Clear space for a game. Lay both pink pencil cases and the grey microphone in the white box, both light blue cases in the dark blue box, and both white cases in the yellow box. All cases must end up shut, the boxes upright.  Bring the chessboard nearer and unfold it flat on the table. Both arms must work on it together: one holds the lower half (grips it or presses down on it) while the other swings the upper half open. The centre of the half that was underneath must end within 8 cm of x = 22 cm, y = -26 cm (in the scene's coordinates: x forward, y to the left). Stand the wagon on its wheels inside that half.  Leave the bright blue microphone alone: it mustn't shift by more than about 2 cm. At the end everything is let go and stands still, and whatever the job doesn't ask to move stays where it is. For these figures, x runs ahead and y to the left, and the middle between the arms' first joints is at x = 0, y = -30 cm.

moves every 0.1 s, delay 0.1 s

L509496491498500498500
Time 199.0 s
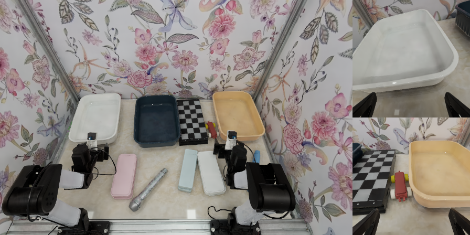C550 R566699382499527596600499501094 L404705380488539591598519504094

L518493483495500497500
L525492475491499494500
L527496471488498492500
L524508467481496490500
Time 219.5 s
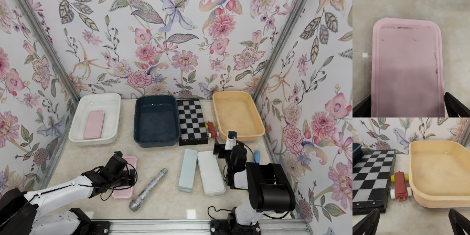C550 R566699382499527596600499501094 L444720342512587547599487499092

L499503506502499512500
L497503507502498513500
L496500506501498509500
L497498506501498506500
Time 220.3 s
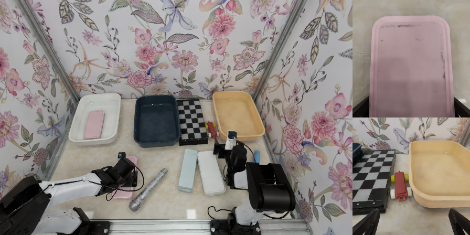C550 R566699382499527596600499501094 L444722344500587549600500500088

L499498501499499502460
L499499501500500501460
L499499501500500501460
L500490501
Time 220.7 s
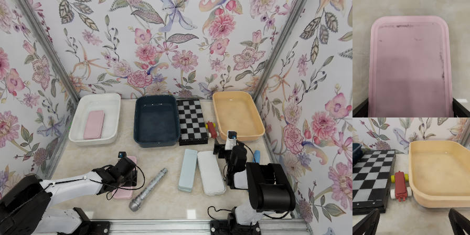C550 R566699382499527596600499501094 L443722344499588548600501500088

L500480501
L499467504
L497459505
L492458507
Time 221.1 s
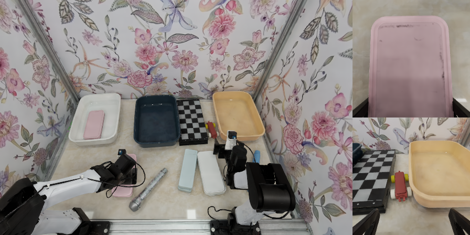C550 R566699382499527596600499501094 L444713345499587550600500501088

L486462508499500501490
L487478503497501502490
L493490498497502501490
L498499494497504500490
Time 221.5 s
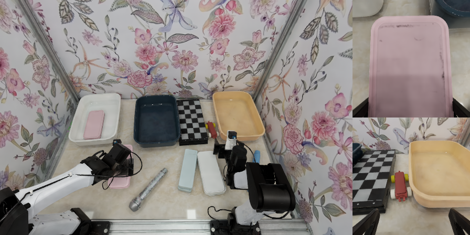C550 R566699382499527596600499501094 L441704349497586550600502503088

L500500495498503499490
L502499498499503498490
L502498499500502498490
L502498499
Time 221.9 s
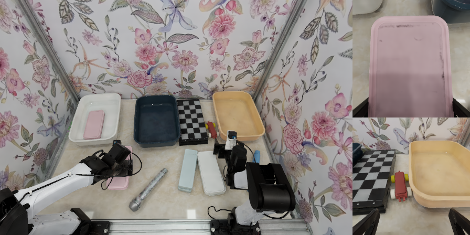C550 R566699382499527596600499501094 L441704348497587549600502502088

hold
hold
hold
hold
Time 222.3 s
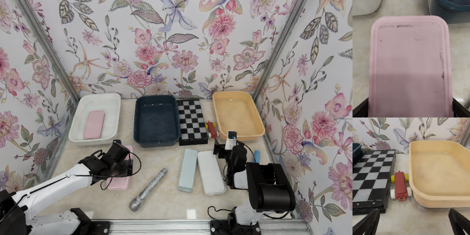C550 R566699382499527596600499501094 L441703348499587549600501501088

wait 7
L494492508
L489482515
L483476524
L484473530
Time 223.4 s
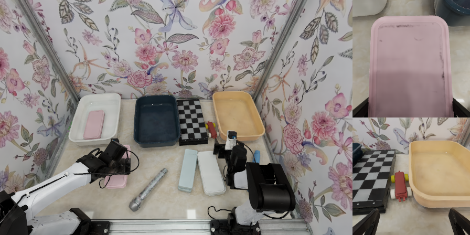C550 R566699382499527596600499501094 L437701351497587549600501504088

L483478532
L483485531498504501490
L483487531498504500490
L483486532499504500490
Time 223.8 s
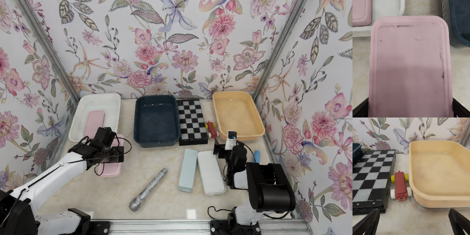C550 R566699382499527596600499501094 L429696361496587549600501506088

L483485533500504499490
L483485535500504499490
L484486535500504499490
L483487536500504499490
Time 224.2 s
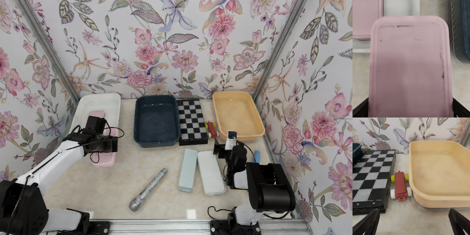C550 R566699382499527596600499501094 L421692372495588548600501508088

L483488535500504499490
L482488535500503499490
L482489535
L482489536
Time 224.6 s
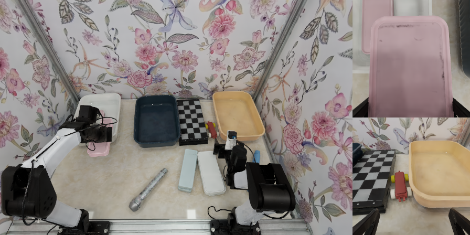C550 R566699382499527596600499501094 L413689383495588548600501509088

L482491536500502499490
L481492535
L481494535
L480496535500502499490
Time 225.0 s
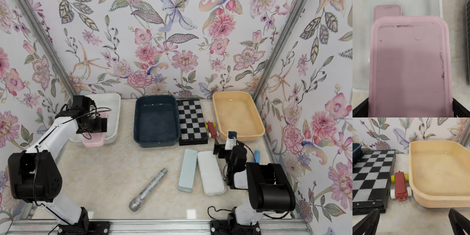C550 R566699382499527596600499501094 L405687394494588548600501509088

L480499535
L481501535500502499490
L481504535
L481506535500501499490
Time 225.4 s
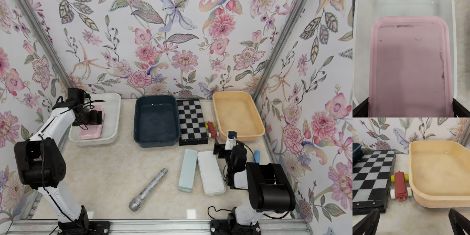C550 R566699382499527596600499501094 L397688404493588548599502511088

L481512534
L482516533
L484523530
L486527528500501498490
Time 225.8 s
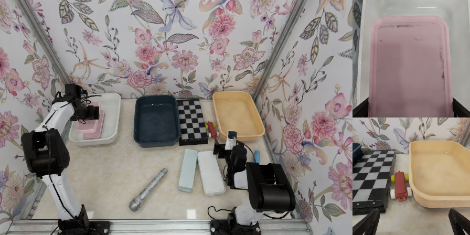C550 R566699382499527596600499501094 L389693414493588547599502512088

L490530524
L493529523503501499490
L496520520504502499490
L498517517505502499490
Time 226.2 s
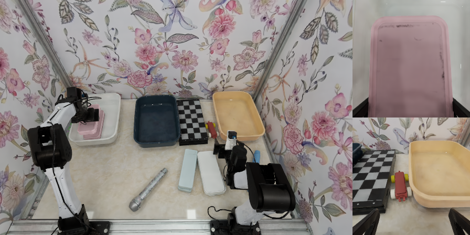C550 R566699382499527596600499501094 L386703418493589545599502512088

L499518513504502499490
L500522510503502499490
L501523508
L501521508
